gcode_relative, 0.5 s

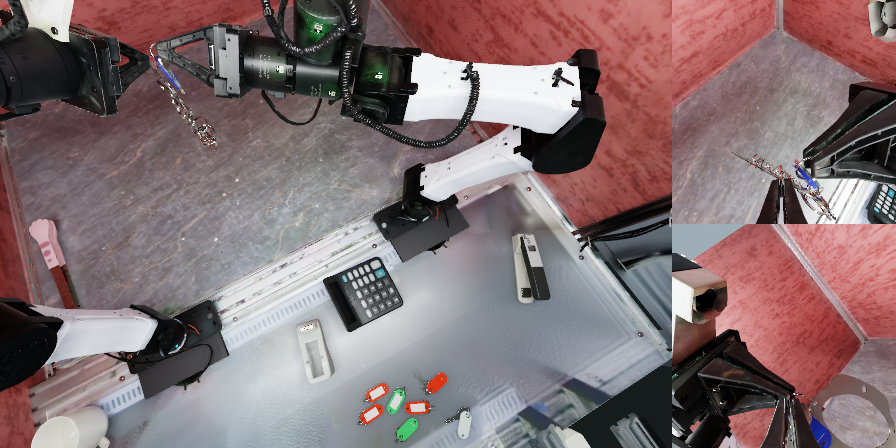R 208 4 438, 52 84 14, 69 -32 -65, 2. L 214 44 438, 48 -58 -66, -77 -64 0, 2. Camera -142 -30 714, 27 -12 -95, -47 -88 -2

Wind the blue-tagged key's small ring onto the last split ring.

T1 G91 G1 X-0.2 Y-0.1 Z0.0 A-0.3 B0.4 C-0.1 S0.0
T2 G91 G1 X0.0 Y0.0 Z0.0 A0.0 B0.0 C0.0 S0.0
